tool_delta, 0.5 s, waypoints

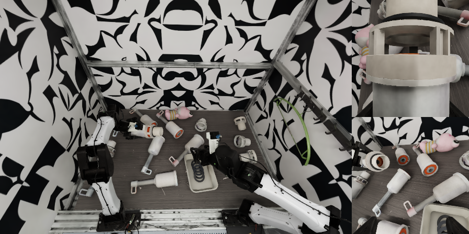R 135 630 346, -49 47 73, 87 35 36, 79. L -178 722 508, 72 65 23, -9 43 -90, 71. Camera 900, 3 76 65, 100 -4 0

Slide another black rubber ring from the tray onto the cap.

R487549491474501513501 L422496484493477480486
